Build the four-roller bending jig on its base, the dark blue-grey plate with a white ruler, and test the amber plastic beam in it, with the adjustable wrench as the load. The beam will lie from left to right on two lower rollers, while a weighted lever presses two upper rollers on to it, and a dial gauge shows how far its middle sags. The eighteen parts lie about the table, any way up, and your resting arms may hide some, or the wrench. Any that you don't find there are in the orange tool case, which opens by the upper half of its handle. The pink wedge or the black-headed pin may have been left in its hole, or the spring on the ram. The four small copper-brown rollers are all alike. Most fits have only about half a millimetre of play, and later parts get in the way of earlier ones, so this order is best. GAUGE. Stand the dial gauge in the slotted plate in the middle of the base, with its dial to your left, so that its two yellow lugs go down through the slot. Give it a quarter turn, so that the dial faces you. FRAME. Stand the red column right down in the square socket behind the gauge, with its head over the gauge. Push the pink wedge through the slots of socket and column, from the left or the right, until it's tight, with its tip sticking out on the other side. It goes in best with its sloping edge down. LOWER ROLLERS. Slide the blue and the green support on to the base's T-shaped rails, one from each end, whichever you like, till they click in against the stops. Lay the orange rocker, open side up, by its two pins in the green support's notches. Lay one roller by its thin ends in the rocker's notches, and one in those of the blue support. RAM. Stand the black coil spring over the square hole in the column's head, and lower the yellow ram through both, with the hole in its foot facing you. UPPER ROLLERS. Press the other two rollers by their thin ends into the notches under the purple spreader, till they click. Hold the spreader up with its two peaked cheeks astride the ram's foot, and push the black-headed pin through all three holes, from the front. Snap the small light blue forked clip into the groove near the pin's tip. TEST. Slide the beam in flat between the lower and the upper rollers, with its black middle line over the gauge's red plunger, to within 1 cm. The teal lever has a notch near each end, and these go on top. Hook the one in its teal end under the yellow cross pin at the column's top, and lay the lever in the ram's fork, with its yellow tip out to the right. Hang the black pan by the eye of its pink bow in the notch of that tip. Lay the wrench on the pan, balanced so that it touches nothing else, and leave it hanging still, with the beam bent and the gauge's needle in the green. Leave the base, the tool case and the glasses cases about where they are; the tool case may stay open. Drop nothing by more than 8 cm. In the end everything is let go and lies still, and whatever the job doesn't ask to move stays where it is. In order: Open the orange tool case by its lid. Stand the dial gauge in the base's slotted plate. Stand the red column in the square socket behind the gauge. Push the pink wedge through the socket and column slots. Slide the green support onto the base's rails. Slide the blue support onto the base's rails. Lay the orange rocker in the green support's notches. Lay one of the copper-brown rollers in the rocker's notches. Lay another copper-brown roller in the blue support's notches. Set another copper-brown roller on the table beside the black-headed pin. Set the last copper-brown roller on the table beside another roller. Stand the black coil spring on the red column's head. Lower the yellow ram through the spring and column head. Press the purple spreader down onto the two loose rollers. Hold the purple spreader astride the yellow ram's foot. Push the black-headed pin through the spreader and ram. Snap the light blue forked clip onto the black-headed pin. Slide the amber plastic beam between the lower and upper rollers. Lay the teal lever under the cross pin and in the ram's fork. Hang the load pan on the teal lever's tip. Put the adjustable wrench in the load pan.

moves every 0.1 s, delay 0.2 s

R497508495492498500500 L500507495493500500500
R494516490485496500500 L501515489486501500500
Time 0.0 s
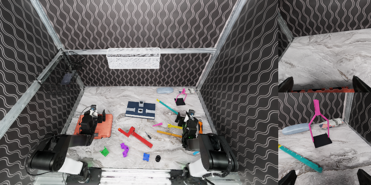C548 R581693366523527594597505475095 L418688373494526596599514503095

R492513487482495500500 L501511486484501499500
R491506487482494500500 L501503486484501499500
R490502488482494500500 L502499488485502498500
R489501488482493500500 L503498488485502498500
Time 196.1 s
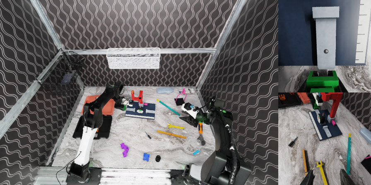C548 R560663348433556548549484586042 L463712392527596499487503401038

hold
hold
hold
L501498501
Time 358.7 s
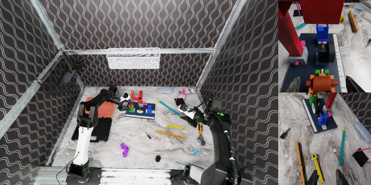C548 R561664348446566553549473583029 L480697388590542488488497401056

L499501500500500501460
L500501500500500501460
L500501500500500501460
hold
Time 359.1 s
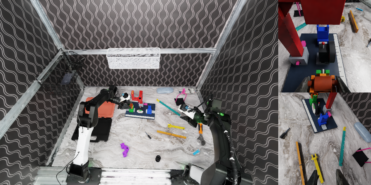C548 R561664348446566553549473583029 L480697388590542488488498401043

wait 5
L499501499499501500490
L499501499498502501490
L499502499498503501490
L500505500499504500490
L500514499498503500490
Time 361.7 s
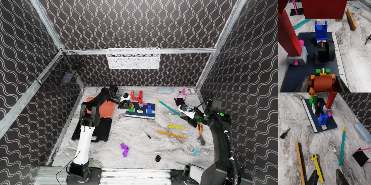C548 R561664348446566553549473583029 L480698388589543484484497401043

L500501500500500499532
L500501500500500500532
L500501500499500500528
hold
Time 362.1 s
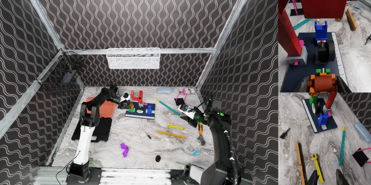C548 R561664348446566553549473583029 L480699389589543484484497401073

L500497500
L500495500
L500495500
L498493500
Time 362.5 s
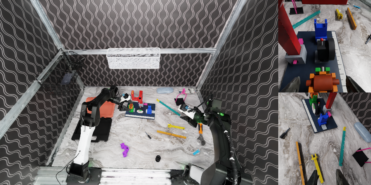C548 R561664348446566553549473583029 L480700388589543484484496401074

L497492499
L493488500500500499500
L488484501
L483478504500498500500
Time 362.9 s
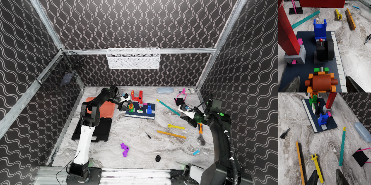C548 R561664348446566553549473583029 L479699388589543483483495401074

L479477506500496501500
L475478503498490503500
L472476501498486505500
L469472496497481507500
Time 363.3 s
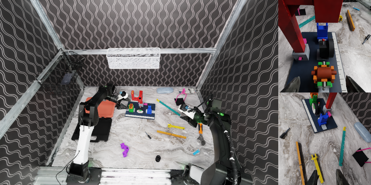C548 R561664348446566553549473583029 L473695390589543486487495401074

L467465498500477509500
L466467497500475510494
L465474498499474511494
L464482498498474512495
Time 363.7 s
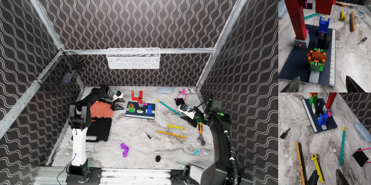C548 R561664348446566553549473583029 L462689384587550501510485402070

L463488497497473512500
L463491496497473512500
L462490496497473512500
L462491496498473512495
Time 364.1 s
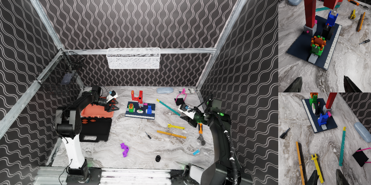C548 R561664348446566553549473583029 L453687380580558514531480407067

L461492496498472512495
L460495494497472512495
L459496495497472512500
L458498495498472512500
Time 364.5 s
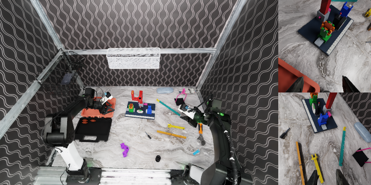C548 R561664348446566553549473583029 L443687376569567528554478419062

L458500493498472513500
L458502493498472513500
L458503493498472513500
L456505494499472513500
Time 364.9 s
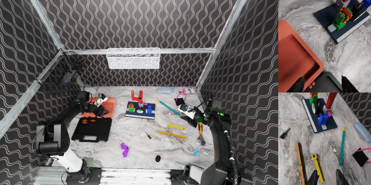C548 R561664348446566553549473583029 L432689371553576537574479436060

L456506493499471513500
L455507493499471513500
L455507494500471513500
L456508494500472513500
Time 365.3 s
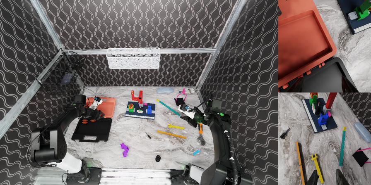C548 R561664348446566553549473583029 L421694366533585542590485459060

L457509494500473513500
L460509495501475512500
L463509497502477512500
L471503500504483510500
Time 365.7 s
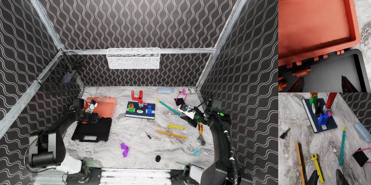C548 R561664348446566553549473583029 L411700362516590541598491481060

L475502504505486509500
L478502506506488508500
L480502506506489507500
L484504506505491506500
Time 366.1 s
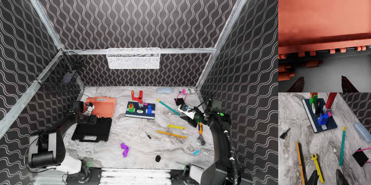C548 R561664348446566553549473583029 L407703361508591541599496490060

L487504507505493505500
L489506507504494504500
L491508506503495504500
L492508505503496504500
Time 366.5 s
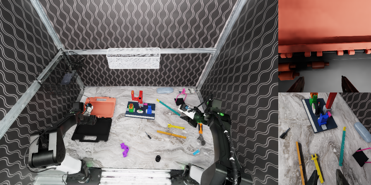C548 R561664348446566553549473583029 L405705361505591542600497493060

L492507504503496504500
L493504504503496504500
L493501505503496504500
L493499505503496504500
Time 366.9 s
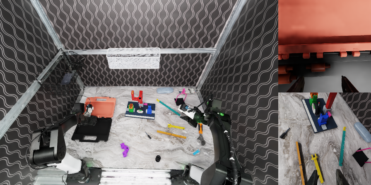C548 R561664348446566553549473583029 L405708361505591541600497494060

L493498504504496504500
L493498504504497504500
L493498504504497504500
L494497504503497503500
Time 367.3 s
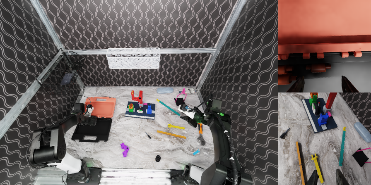C548 R561664348446566553549473583029 L404709361503591541600498495060

L496496504503498502500
L497496503
L499497501
L500497500
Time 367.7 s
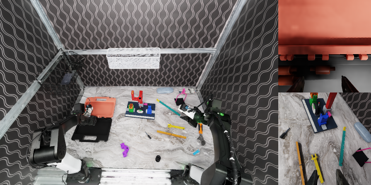C548 R561664348446566553549473583029 L403709362501590543600501497060

L501497500
L500497500
hold
hold
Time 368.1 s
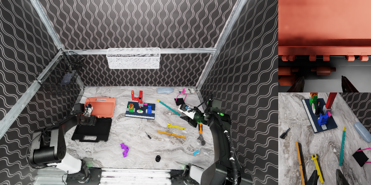C548 R561664348446566553549473583029 L403708363500590544600501497060

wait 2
L501503502
L501505504
L501505504
L501507504
L500510505
L500513505
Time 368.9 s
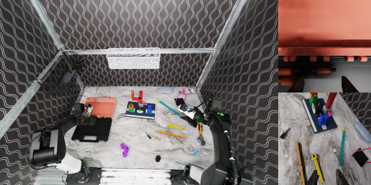C548 R561664348446566553549473583029 L403708363500589545600501497060

L500515504
L501516504
L501515503
L501516502
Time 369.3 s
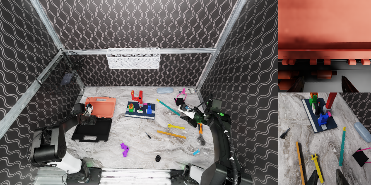C548 R561664348446566553549473583029 L403710364500589545600501497060

L501517501
L501515501
L501513500
L501510500
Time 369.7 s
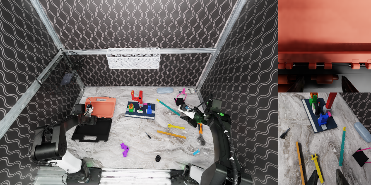C548 R561664348446566553549473583029 L403712365500589545600501497060

L501509500
L501509500
L501509499
L501508499
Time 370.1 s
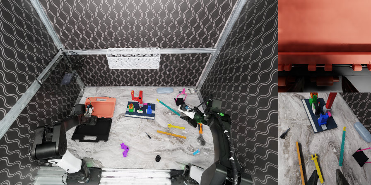C548 R561664348446566553549473583029 L403713365500589545600501497060

L501504499
hold
hold
hold
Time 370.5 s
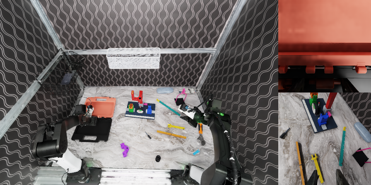C548 R561664348446566553549473583029 L403715365500590544600501498060

L501501500500500500460
L500501500500500500460
L500500500500500500460
L500500499499500500460
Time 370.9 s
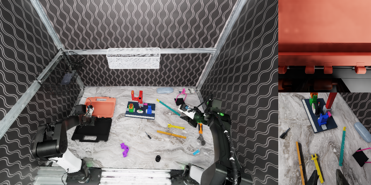C548 R561664348446566553549473583029 L403715365500590544600501498043

L500500499499500500460
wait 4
L500497497
L500494494497500500490
L502484493497501500490
L503475491497501500490
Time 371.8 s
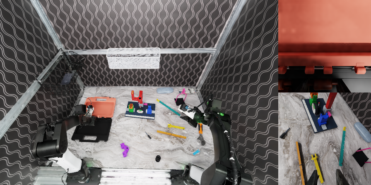C548 R561664348446566553549473583029 L403715364501590543600500498043

L513467490499506500490
L521460494503510500490
L532464494505515500490
L539472492504518500490
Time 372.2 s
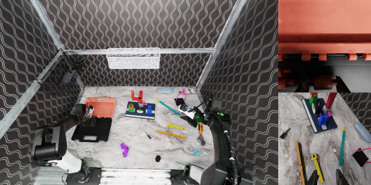C548 R561664348446566553549473583029 L406710360502592539600500495043

L539479491504518500490
L540485488503518500490
L540488486503518500490
L539490485502518500490
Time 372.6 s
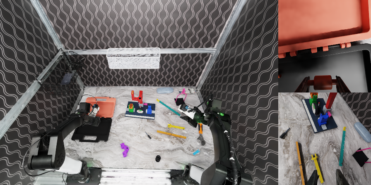C548 R561664348446566553549473583029 L420703357510591540597500475043

L540491485502518499490
L541491486503518499490
L539492486503518499490
L540492486503518499490
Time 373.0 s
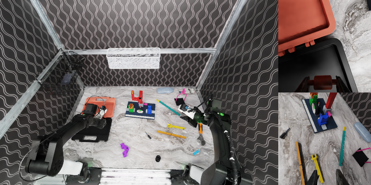C548 R561664348446566553549473583029 L431703353516591538592500460043

L541493486503518498490
L540494487504518498490
L541495487504518498490
L541495488504518498490
